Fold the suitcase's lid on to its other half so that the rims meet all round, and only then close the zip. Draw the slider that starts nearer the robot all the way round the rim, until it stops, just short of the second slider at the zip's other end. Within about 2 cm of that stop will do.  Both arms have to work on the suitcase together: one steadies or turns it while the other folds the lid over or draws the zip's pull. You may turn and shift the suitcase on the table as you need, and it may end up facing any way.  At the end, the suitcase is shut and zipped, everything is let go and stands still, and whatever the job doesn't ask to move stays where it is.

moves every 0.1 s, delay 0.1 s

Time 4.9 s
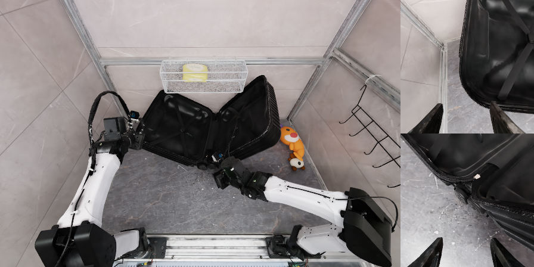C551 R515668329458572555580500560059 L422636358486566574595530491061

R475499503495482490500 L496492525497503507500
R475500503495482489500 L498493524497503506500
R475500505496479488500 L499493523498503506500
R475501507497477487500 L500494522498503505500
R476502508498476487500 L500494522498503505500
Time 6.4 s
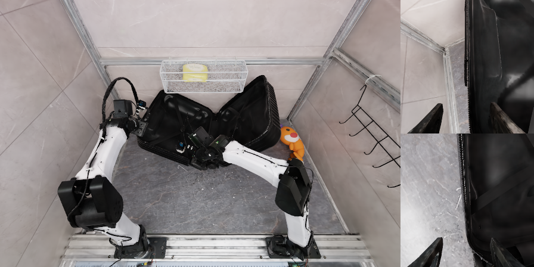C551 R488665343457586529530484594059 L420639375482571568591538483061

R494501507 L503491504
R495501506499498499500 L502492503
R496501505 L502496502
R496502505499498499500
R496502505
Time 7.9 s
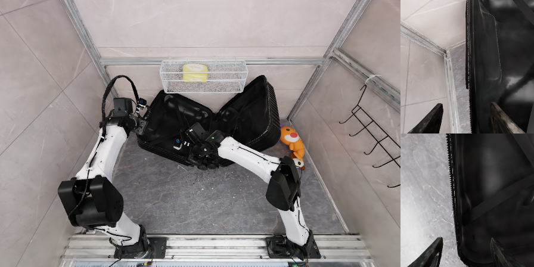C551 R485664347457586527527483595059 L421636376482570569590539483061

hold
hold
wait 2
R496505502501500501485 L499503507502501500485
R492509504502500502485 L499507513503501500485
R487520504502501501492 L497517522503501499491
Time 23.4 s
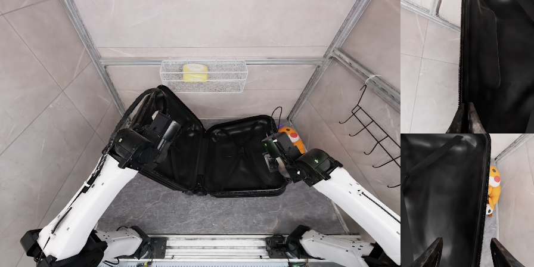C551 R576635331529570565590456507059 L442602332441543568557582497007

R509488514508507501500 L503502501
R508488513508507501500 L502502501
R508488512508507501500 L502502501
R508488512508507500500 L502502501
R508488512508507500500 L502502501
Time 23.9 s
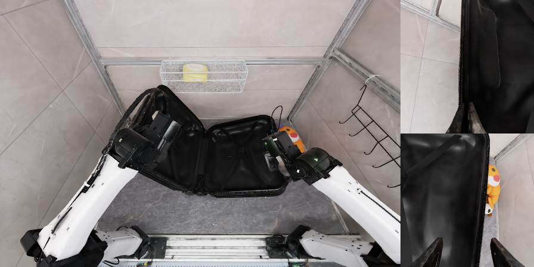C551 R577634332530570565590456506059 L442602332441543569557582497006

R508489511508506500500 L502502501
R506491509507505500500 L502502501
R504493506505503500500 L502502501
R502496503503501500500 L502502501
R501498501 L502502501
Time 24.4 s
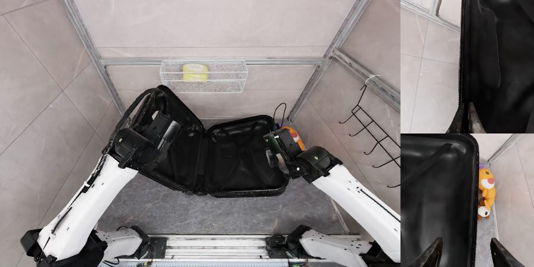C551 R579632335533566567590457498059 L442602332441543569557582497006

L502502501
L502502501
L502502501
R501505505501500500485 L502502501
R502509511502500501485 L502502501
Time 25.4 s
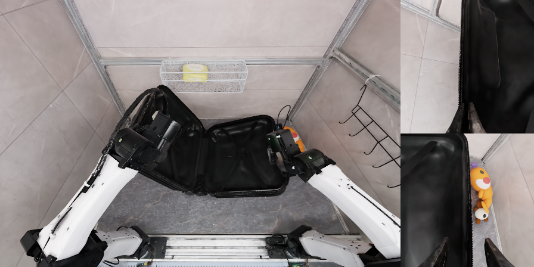C551 R585639341539563567590457489045 L442602332441543569557582497006

R498516503496498500460 L502502501
R496513500496497501475 L502502501
R497511499496498500494 L502502501
R498513498495498500494 L502502501500501498535
R498514497495497499494 L502502500500501498535
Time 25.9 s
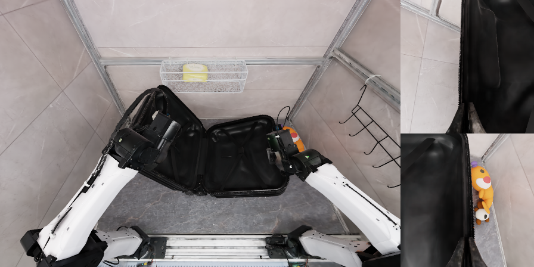C551 R585640342538564567590457489006 L443602332442543570558581498015

R500519495492498499494 L499502498497502500525
R502525490489499498494 L491503493493501504500
R504527490489500498494 L489495490492504505500
R504527490489500499494 L489486489492506505500
R504528492490500499494 L490484492493511501460
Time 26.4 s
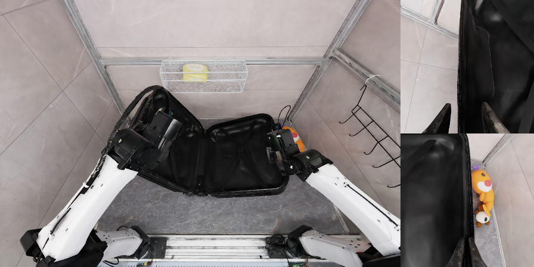C551 R584639342537563569590457491006 L447599334449544574561579495040

R504529493491500500494 L490487495494515498460
R504530494491499500494 L487494498495516496482
R503531494491499501494 L488496500497518494500
R502531495491499501494 L490500502497519492500
R501531496491499501494 L493505504497520492500
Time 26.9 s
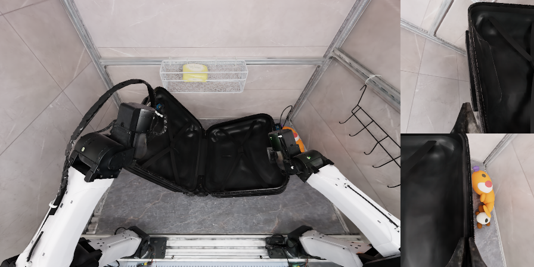C551 R585640343536563569590458491006 L443592334464546581567573488000

R502533498492498503494 L494508504497519491500
R502535499493497504494 L493510503497518489500
R502536500493497505494 L491509501497517488500
R500536502493496505494 L491508499498517487500
R503541507494494508494 L491510500499517484500
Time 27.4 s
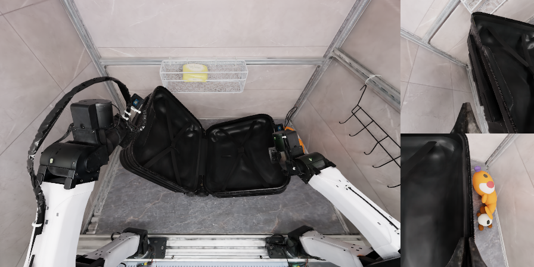C551 R587641344532563571592461493006 L434590336485547587576562480000

R507548511496492512494 L491510501500517481500
R512555512496492515494 L496519503501519479500
R514558513496492516494 L501527505502522479500
R511556513496492515494 L506541505502523478500
R509555512496493514494 L507543503503523478500
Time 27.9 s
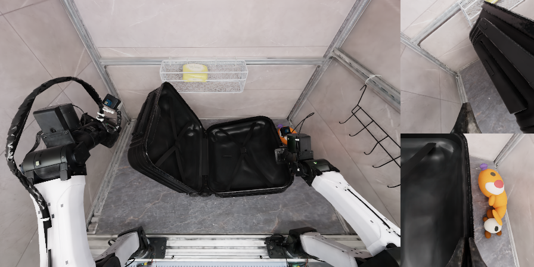C551 R595652349519565573597474498006 L426597339508545589586543471000

R507554513496493514494 L508537502504521478500
R506556512496493515494 L506528502504519478500
R506558510495493515494 L515515505505516477500
R505559507494494515494 L522511509504514475500
R502552502493495512494 L535508509503512476500
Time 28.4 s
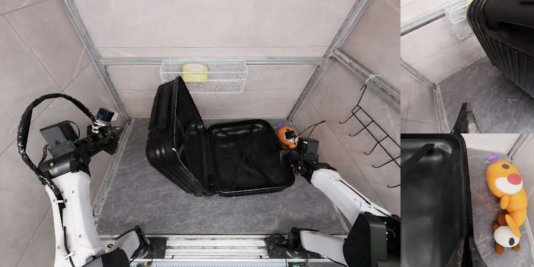C551 R601665355506567574599488503007 L426607342532535588587525458000

R500546498492496510494 L543506508502511478500
R500541494492498507494 L547503506502509480500
R499535492492499505494 L532500501501505485500
R497533489491500504494 L527501500500503488500
R497530487490500503494 L524505500499502490500
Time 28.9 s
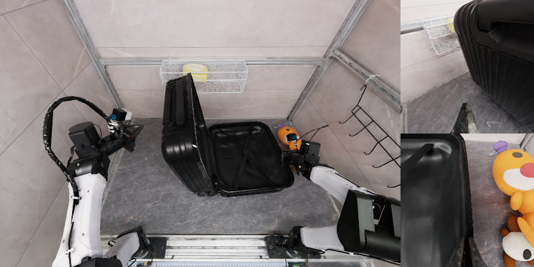C551 R604673358497568574600497506007 L443607347551520583584509446000

R497531486490501502494 L530512501497502491500
R497532486489501502494 L531515501496502491500
R496533485489501502494 L530516500495501494500
R497534484489501503494 L530518498494500497500
R497534484488501503494 L526515496493499499500
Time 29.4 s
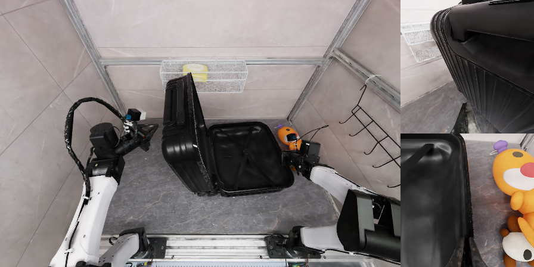C551 R604673358497568574600497506007 L458609348560516579579502439000

R496534484488501503494 L521511495493499500500
R495534483488501503494 L515509496493497500500
R495535483488500503494 L513507497492497501500
R495535483488500503494 L514503497491497502500
R495535482488500503494 L517500496491498503500
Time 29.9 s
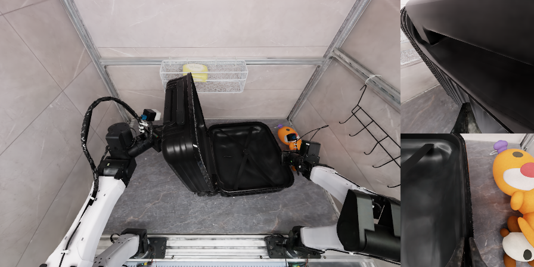C551 R604673358497568574600497506007 L468610348559520578580500440000

R494535482488500503494 L524496495491501503500
R494535482488500503494 L529493494491504503500
R493534482488500503494 L531493493491506503500
R494533482488500504494 L531495493492506503500
R494533483488500504494 L531496493492505503500
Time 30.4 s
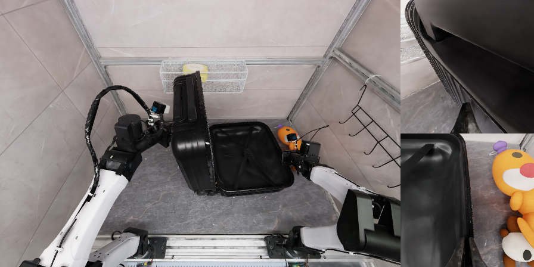C551 R604673358498567574600497506007 L476606349555528578582500442000

R494532483488500504494 L529498493492504503500
R493532483488500504494 L526500493492504502500
R493531484489499504534 L522502492493505502500
R493530485489499504534 L518504492493505501500
R492526486491499504524 L517504491494506501500
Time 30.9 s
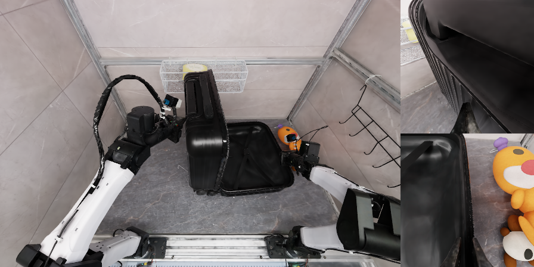C551 R604679356497573569600499505039 L484602350554532578582501443000

R493506495498498502500 L516504491494506501500
R493499499 L517504491495506501500
R493499499501498502500 L515505491495506500500
R493497500501498502500 L514504491496507500500
R493495502502497503500 L514503490496508499500
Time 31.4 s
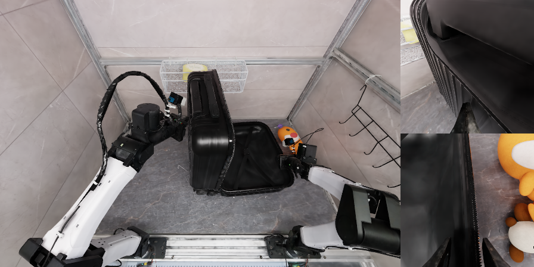C551 R604680355498574567600499504039 L486601350553533578582501443000

R493495502502497503500 L514503490497508499500
R493495501502497502500 L513503490497508499500
R492496502502497502500 L512504490497508500500
R493496502502497502500 L512504490497508500500
R493496501502497502500 L512504490497508500500
R493496501502498502500 L512504490497508500500
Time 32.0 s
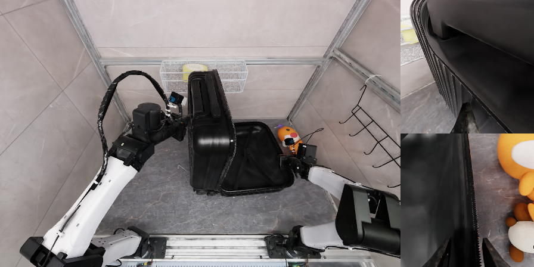C551 R604680355498574567600499504039 L487601350554533577582501443000

R493496501502498502500 L511504491497508500500
R494496501502498502500 L509505491497507500500
R494496501502498502500 L507506493497506500500
R495496501 L505507494497505500500
R496497501 L504507495497504500500
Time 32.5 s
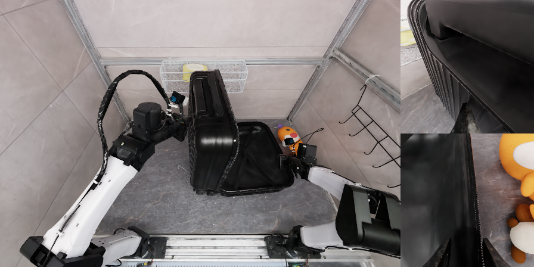C551 R603680355496573568600500506039 L489600349558533575579500439000

R499498501 L503507496497502501500
L501507498497501501500
L499507499
L498507500
L498507500
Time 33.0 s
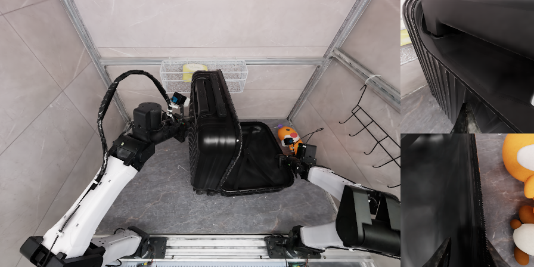C551 R602679355495573568600501507039 L491600348560533573577499437000

L497506501
L497506501
L497505502
L497504502
L497504502
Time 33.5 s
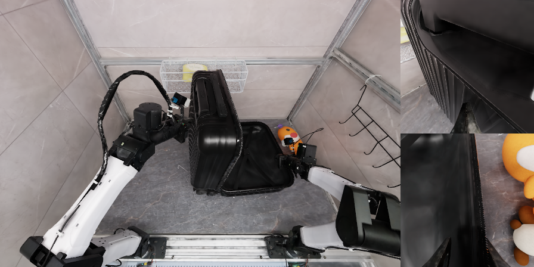C551 R602679355495573568600501507039 L491601347561534572577498436000

L497503503
L497502503
L497503503
L497502503
L497502503
L497502503
R500498491498498500500 L496502503501496500500
R499497483496496500500 L495501503502494500500
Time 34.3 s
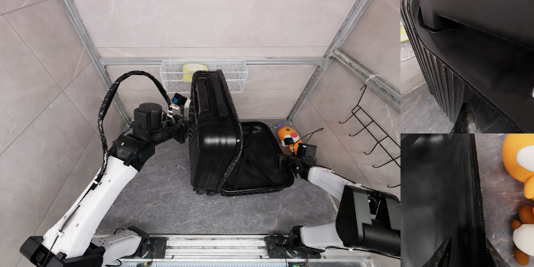C551 R602679355495573568600501507039 L491602347561535571577498436000

R499488474494494501500 L494503502502494499500
R501483468493494503500 L495501501503494499500
R496475472492495507500 L497496499503495498500
R490467481492496511500 L500492499503496498500
R487471490494497510500 L500490499503497498500
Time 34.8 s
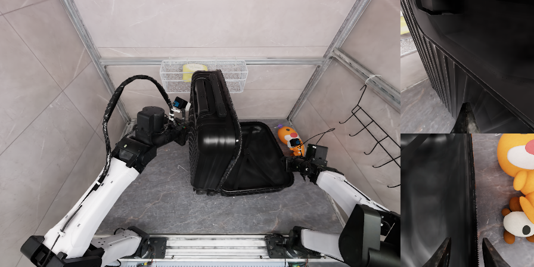C551 R604671348492574567600503509039 L490606347556538573580499439000

R483472495494497513500 L502490499503498498500
R479474496494498515500 L503490499502499498500
R478472499495499516500 L503490499502499498500
R476467502496499517500 L505489499502499498500
R474467502496499518500 L506489499
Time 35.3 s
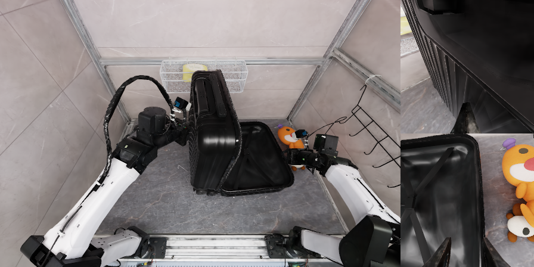C551 R600657348483573566598514510039 L490606347554538575581500441000

R474469503496499517500 L506489499
R473469504496498517500 L508489500501501497500
R473470505496498517500 L509488500501501497500
R472467507496498518500 L511488500501501497500
R478477505496498514500 L509488500501501497500
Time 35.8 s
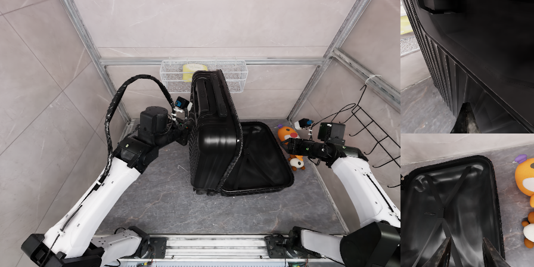C551 R592640352470567567594531511039 L491605347553540575582501442000

R478476505497498514500 L509489500501501497500
R477475505497498515500 L508489500501501497500
R473468508498497516500 L509489500501501497500
R478474507498497513500 L509489500501501497500
R477474506498497515460 L509489500501501497500
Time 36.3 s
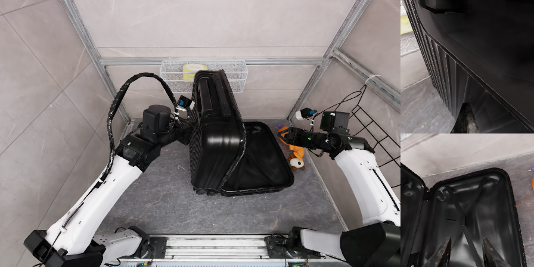C551 R585627355460561569589543514039 L492605348553541575581500442000

R475474505498497516460 L510489500
R476475505499497516482 L510489500
R474469506501497516500 L510489500501500498500
R473466507501497517500 L510489500
R475467509502497516500 L510490500
